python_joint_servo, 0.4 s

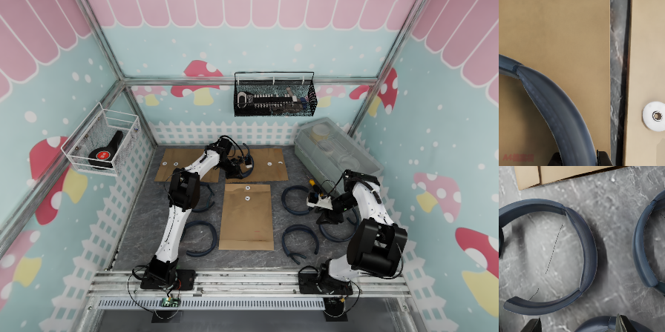R joints -16 86 67 -83 -28 -100, 218 -284 140, -5 50 -86, 98 -13 -13, 47. L joints -19 144 124 -53 31 61, 490 49 36, 8 -56 -83, -99 -11 -2, 21. Camera -151 -6 914, 63 1 -78, 2 -100 1
right.servo_j([-0.286, 1.500, 1.169, -1.445, -0.486, -1.738])
right.gripper.move(0.047)
left.servo_j([-0.333, 2.509, 2.161, -0.926, 0.539, 1.065])
left.gripper.move(0.021)

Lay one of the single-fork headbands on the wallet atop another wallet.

right.servo_j([-0.286, 1.511, 1.171, -1.481, -0.491, -1.744])
left.servo_j([-0.330, 2.523, 2.171, -0.933, 0.540, 1.062])
left.gripper.move(0.000)
